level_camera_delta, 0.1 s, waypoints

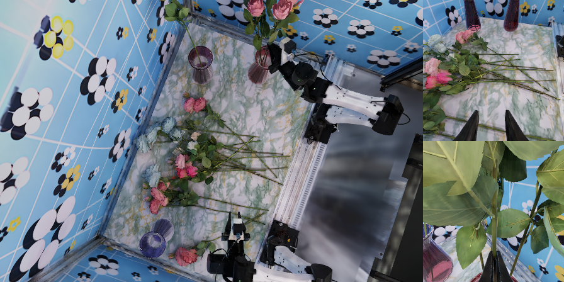R 217 924 414, -55 8 83, 84 5 55, 2. L 87 990 -221, 1 47 88, 100 0 -2, 29. Camera 1210, 0 100 6, 100 0 0

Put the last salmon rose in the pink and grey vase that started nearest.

R499509500501500503498 L501500500499500499501
